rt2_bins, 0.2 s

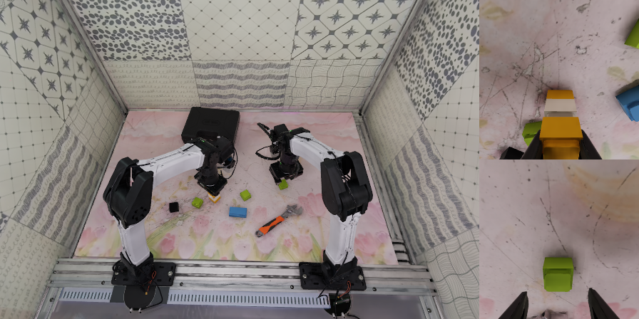R 333 -172 50, -1 0 -100, 37 -93 0, 58. L 274 94 63, -1 1 -100, -63 -77 0, 31. Camera -160 -33 898, 57 3 -82, 2 -100 -2

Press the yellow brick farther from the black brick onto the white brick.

0 128 128 128 128 128 128 98 128 128 127 128 128 128 255
